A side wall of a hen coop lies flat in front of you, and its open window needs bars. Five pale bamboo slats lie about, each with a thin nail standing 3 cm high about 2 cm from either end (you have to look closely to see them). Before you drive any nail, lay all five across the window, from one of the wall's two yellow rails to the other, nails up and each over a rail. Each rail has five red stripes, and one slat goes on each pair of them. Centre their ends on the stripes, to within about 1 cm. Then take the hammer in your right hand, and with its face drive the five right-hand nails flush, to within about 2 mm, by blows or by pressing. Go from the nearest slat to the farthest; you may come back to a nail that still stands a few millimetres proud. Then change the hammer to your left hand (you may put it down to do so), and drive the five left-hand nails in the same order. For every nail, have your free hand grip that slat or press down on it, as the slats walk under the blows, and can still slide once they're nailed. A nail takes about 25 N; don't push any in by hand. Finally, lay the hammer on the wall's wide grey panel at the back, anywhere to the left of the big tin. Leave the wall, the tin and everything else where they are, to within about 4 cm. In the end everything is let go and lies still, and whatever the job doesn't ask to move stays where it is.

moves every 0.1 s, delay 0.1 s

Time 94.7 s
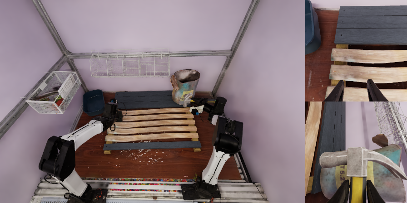C550 R557675400431515571508404527025 L428688381497569573600502503037

R447510480460520521490 L470489445492504499506
R450510480459522521490 L484498463492504500500
R451508481461524520490 L498506483493505500500
R450506481462526519490 L502512490493505500500
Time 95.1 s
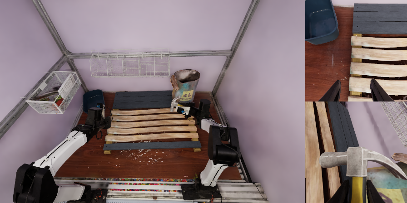C550 R532678391437533570531428562025 L417681365497571570600501503045

R449507481463527518490 L502509493495503500500
R450508480464529517490 L501506495497503499500
R451510480465531517490 L501505496497502499500
R451510481467533516490 L501505497498502499500
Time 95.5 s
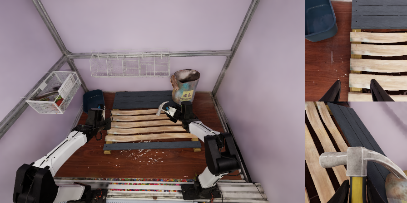C550 R513682383444549567549455574025 L417682364498573568600501502045

R450507484470534516490 L501503498
R447500488475536516490 L501502499
R444500492478538516490
R442509493478539515490
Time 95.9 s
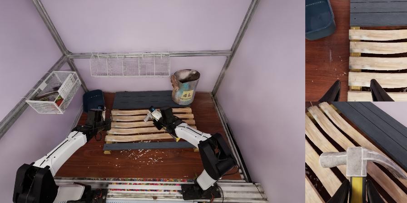C550 R492687372454565561570485570025 L417683363499574567600501500045

R450519493480536513490
R460524495483534511490
R482521503489527507490
R495516511496520505490
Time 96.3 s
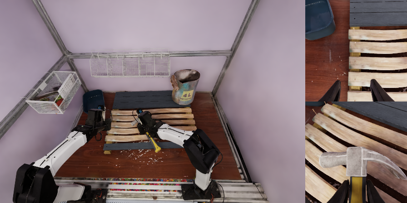C550 R472695365462574555585506552025 L418683363500574567600501500045

R504504517501515503490
R504496519504511503490
R502493517505508502490
R501493517505507502490
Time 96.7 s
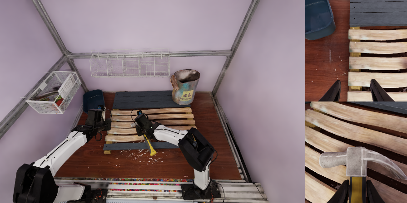C550 R472699364466576555590509543025 L418683363500574567600501500045

R501493517505506502490
R501493516505506502490
R500493515504505502490
R499493512504504502490
